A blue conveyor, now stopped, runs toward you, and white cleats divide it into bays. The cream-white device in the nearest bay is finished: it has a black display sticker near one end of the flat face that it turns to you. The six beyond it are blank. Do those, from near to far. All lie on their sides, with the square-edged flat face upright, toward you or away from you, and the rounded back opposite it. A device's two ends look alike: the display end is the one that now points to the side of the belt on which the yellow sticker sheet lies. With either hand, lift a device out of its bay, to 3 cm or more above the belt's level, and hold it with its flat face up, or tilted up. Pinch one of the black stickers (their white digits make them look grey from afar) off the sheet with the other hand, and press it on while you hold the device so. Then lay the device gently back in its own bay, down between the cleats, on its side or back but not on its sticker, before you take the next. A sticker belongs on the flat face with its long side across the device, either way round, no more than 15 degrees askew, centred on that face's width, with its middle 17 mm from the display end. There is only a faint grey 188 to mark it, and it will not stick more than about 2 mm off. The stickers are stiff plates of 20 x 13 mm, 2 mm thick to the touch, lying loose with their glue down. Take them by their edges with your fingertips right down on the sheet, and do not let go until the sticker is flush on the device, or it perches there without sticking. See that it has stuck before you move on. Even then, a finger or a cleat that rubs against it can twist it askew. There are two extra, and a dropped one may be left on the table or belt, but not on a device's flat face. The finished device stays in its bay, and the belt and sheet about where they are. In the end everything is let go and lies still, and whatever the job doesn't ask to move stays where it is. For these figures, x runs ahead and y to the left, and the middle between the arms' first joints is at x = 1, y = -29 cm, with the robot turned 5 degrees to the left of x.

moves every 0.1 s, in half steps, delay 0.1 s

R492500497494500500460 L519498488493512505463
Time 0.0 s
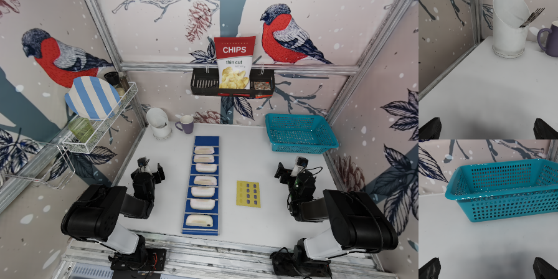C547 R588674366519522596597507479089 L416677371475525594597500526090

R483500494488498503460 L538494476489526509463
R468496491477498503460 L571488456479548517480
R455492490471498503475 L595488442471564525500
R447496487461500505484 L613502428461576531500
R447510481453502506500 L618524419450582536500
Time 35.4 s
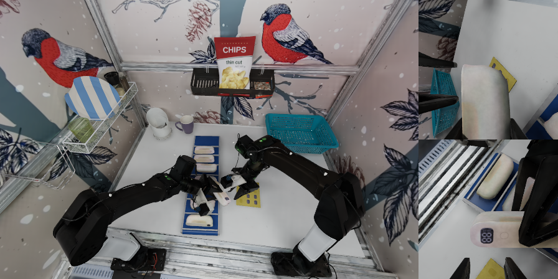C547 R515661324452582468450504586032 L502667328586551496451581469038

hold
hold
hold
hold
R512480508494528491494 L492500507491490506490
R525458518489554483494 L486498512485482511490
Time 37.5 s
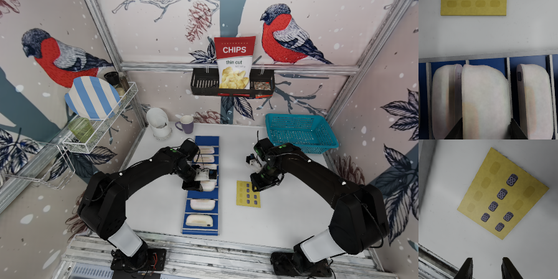C547 R543674335481598499592518535026 L483677341544590499490503401038

R520588518493600462500 L497528499493494505490
R512578514501572471500 L498516501495496504490
R512568513507546480500 L501512502
R512548514512524487500 L500512500
R511534515511512489500 L500512500
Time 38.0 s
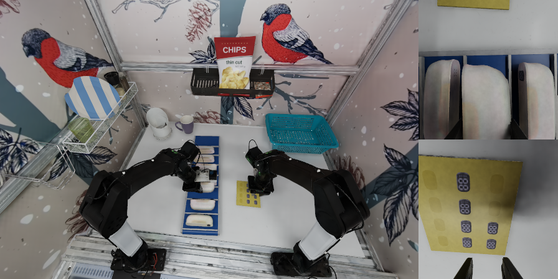C547 R544688336495600495599504489026 L483679341543590498494501400038

R508522514511506491500 L500526500
R508518510509504490500 L500538500
R510514504507502491500 L500546500
R510512504507502491500 L500546500
R512512504507500491500 L503532503
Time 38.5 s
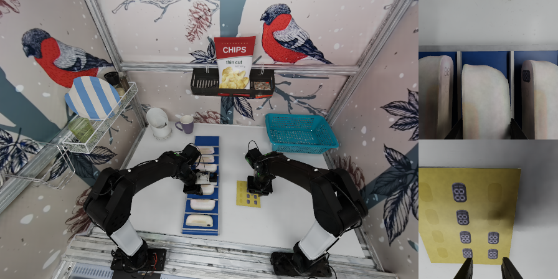C547 R544690338495600497599505485026 L482685341541591496494498400038

R512512502506500489500 L504520505
R509510501505500491500 L504510505
R506504504504500494500 L503506501
R503502503 L500506500500500500515
L498506496500500500515
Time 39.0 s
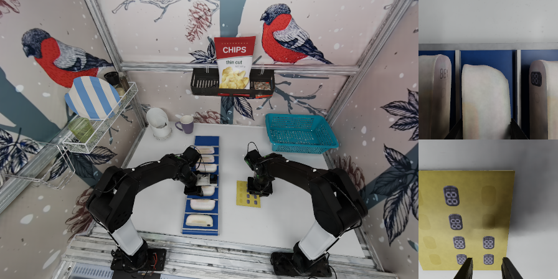C547 R545692338499600500599501485026 L483688341542591497494500400039

L498504496498500501512
L498506494
L498504494
L498504494
L498484494
L498464494
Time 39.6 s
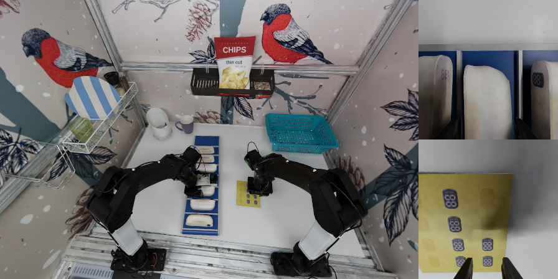C547 R545692338500600500599500485026 L483689342542591498495500400052

L498436496
L503408503
L510412535
L512426560
L511464580
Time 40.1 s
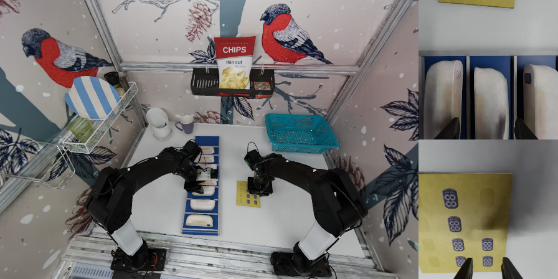C547 R545692338500600500599500485026 L484679344542591497495499400052

L507502586
L500526552494504502500
L500526522
L502508504
L503498503502504495500
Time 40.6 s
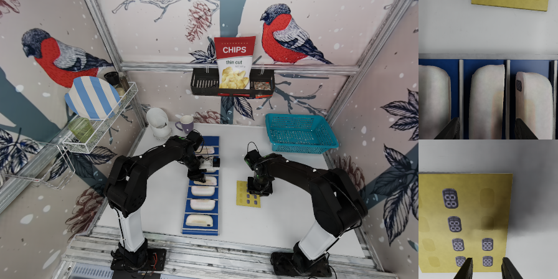C547 R545692338500600500599500485026 L485681356540592496496498400052

hold
hold
hold
L503496501
hold
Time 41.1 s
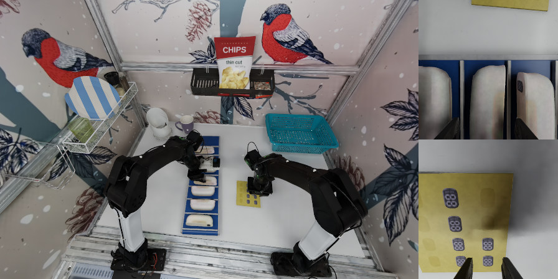C547 R545692338500600500599500485026 L486681356541591497495499400052

hold
hold
hold
hold
hold
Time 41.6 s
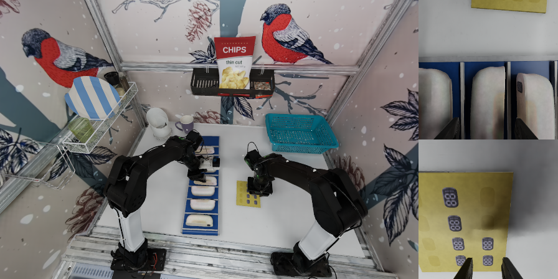C547 R545692338500600500599500485026 L486681356542591496494499400052

R500510500 L498506501500504500500
R501522502 L499512503500510500500
R501528502 L499524503500508500500
R499530507 L501536502501506502500
R496522512 L502540499
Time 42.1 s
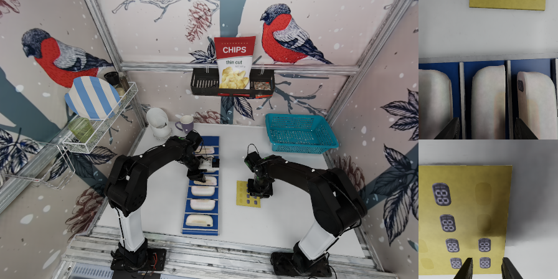C547 R546695336500600498599499485026 L486682357542590496491499400052

R495512513 L503540501
R495506515 L503534503
R496504512 L504528505
R496504510 L503520503
R497504510 L503514503
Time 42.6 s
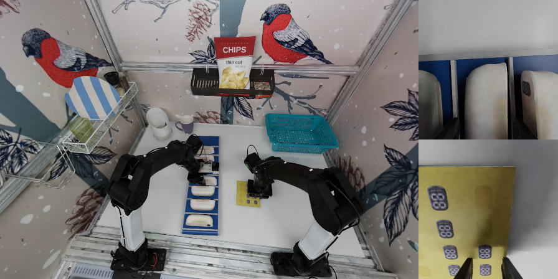C547 R546696337500600499599500485026 L485687356542591495490499400052

R497510510 L503510501
R499514507 L503510501
R500512504 L500510500
R501508502 L500508500
hold
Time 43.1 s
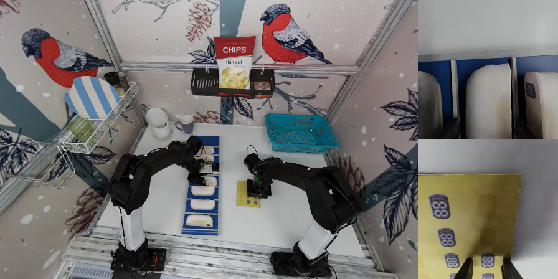C547 R545698338500600500599500485026 L486689357542591495490499400052

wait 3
R501504497
R502506499
R502506499500500500482 L501500502500500500474
R501506497500500500482 L499500503500500500474
R503506497499500498491 L501498502500500500486
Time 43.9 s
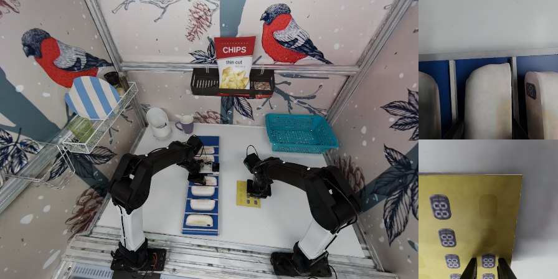C547 R545698338499600500599501485015 L486689357542591495490499401040

R503506497 L500498500500500500489
R503506497 L500498500500500500489
R503506497 L501498502500500500489
R503490497 L500484500
R503474497 L500466500
R504430498510488498500 L500434500
R503384501523476497500 L501404502
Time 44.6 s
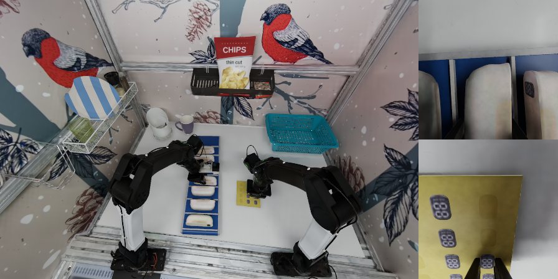C547 R545698338500600500599500485011 L485688357541591494490498401038

R489346509538466497500 L501410497491494495490
R475328519546460496500 L499424492479490491490
R454346521545458493500 L503438481457480485490
R440368518541460490500 L512444478437472478490
R427382517539460489500 L530458473424468473490
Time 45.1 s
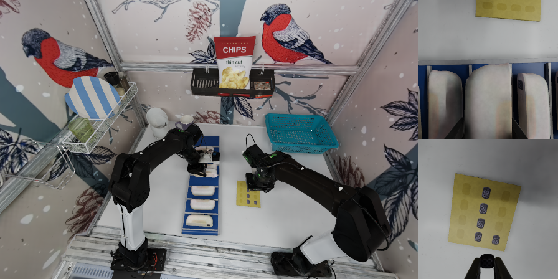C547 R539674339497598520600502508011 L486674360544589490494492401038

R422380521541462490500 L544464465416466469490
R420374526545464493500 L554464458414464468490
R419376529546466492500 L561460460413462466490
R422400536546466490500 L564456465415460466490
R426418545546466490500 L562454472415460466490
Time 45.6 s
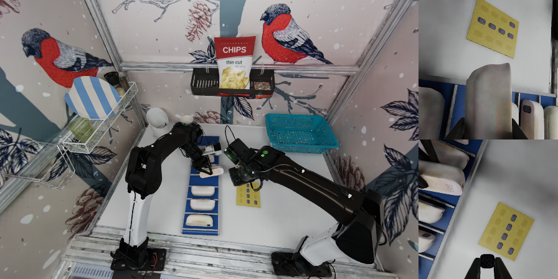C547 R520654341491591541594494534011 L494673358560572465509450414038

R455464553536478492500 L554454480424464468490
R475496560527488498500 L548454485435470473490
R488506555520496502500 L532454489454478478490
R495512545514498503500 L523458493471486482490
R497502540512500504500 L515462494481490486490
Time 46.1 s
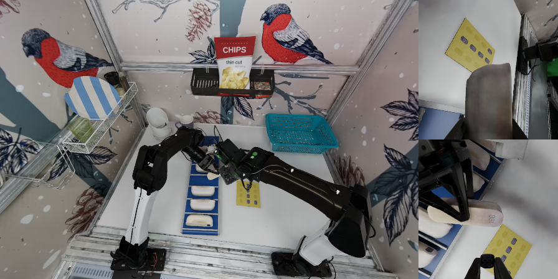C547 R513654347489586550588485546012 L502671356574551455515423438038

R495492535513500505500 L510468494487494488490
R494486526511502506500 L509472494487496490490
R493484520511502506500 L509472494490496491490
R494482517509502505500 L507476495491496493490
R498482516509502505500 L505484496493498494490
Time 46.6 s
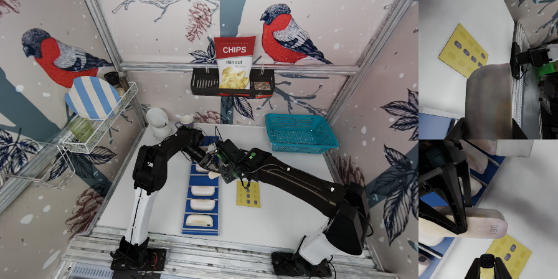C547 R513656349489585552587484546012 L503669355576546454514419442038

R498482516508502503500 L503488497
R498482516509502505500 L501492497
R499482513508502503500 L500496500
R500484511508502503500
R501486508
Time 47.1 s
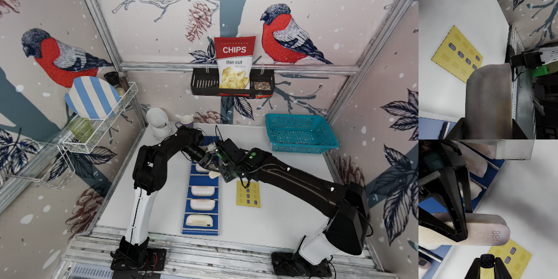C547 R513656351488584553588484545012 L503667355578543454513417445038

R500488506
R501490502
R500492500
R500492500
R500492500
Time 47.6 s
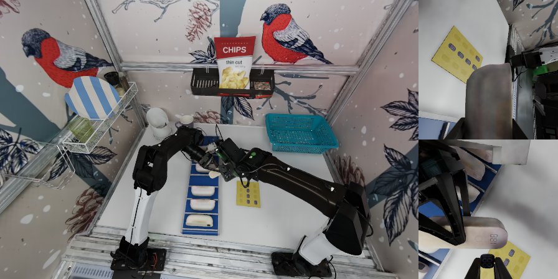C547 R513655352488583555588483544012 L503667355578543454513417445038

R499492498
R499494498
R499494498
R500494500
hold
hold
